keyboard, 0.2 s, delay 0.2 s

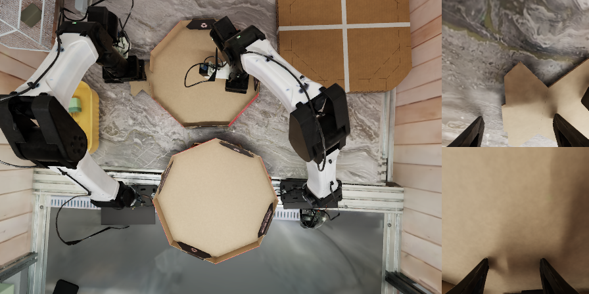R 49 724 232, 0 100 0, 11 0 99, 60. L -294 720 240, 4 100 -5, 100 -4 6, 75. Camera 739, 0 100 2, 100 0 0

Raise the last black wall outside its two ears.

L> f6 z2
